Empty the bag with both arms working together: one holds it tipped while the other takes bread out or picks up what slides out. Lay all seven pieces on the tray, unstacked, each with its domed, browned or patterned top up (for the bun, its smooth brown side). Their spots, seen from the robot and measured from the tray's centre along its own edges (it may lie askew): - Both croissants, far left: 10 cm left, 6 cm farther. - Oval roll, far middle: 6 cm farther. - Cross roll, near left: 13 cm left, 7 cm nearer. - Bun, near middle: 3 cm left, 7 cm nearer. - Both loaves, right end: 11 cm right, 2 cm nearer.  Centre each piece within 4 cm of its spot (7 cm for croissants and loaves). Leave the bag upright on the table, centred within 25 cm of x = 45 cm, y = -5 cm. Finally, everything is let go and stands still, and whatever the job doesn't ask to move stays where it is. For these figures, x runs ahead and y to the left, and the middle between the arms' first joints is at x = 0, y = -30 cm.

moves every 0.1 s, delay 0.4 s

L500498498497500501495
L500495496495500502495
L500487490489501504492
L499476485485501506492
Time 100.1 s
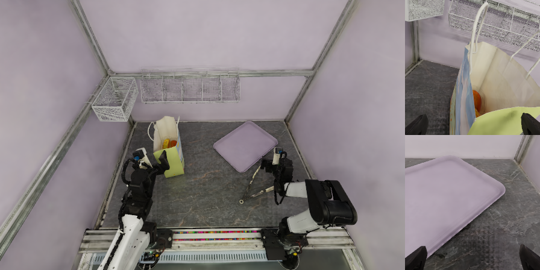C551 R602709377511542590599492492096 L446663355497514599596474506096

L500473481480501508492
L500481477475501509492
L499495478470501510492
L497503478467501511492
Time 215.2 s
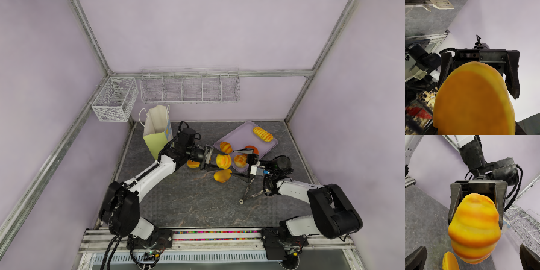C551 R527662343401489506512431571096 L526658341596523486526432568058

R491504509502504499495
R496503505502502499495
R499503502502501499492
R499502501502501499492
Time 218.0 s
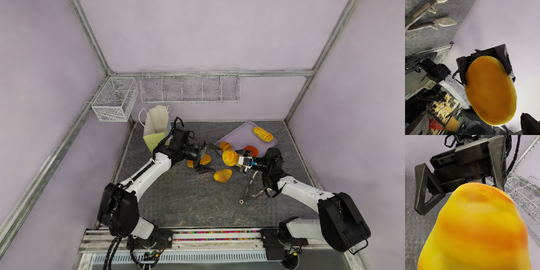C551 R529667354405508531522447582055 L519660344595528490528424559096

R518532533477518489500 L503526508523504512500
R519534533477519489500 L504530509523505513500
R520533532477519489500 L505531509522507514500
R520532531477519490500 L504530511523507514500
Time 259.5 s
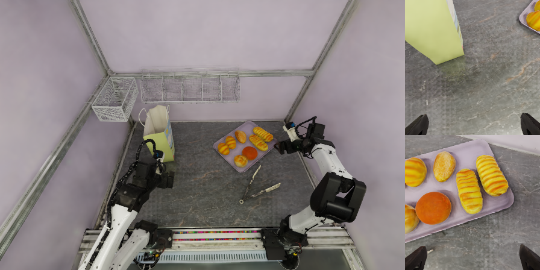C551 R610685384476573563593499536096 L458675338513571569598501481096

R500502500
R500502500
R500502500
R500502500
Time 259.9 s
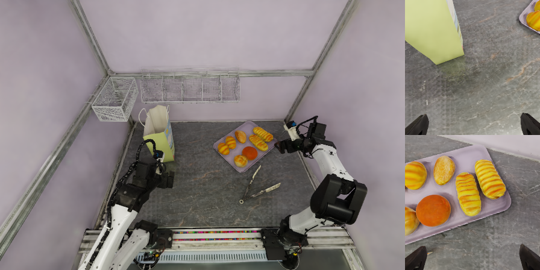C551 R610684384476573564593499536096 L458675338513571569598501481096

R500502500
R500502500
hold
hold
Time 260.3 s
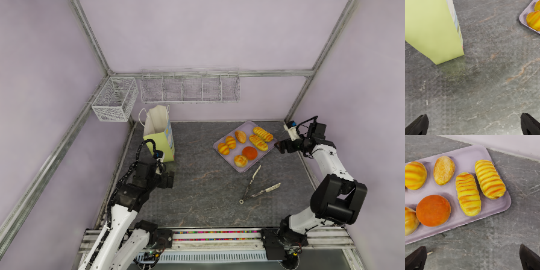C551 R610684384476573564593499536096 L458675338513571569598501481096

hold
hold
hold
hold
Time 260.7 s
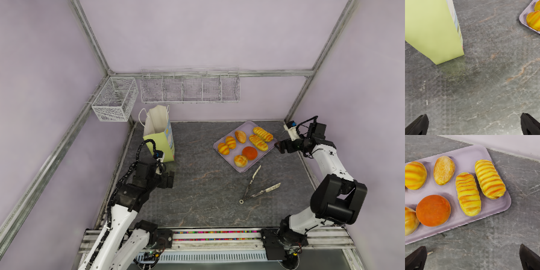C551 R610684384476573564593499536096 L458675338513571569598501481096

hold
hold
hold
hold
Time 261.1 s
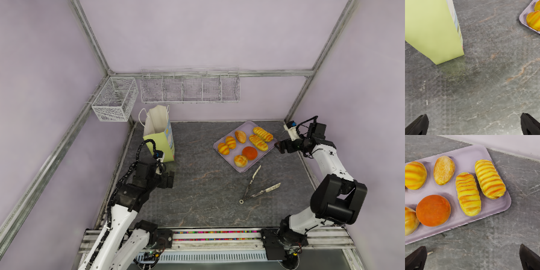C551 R610684384476573564593499536096 L458675338513571569598501481096

done
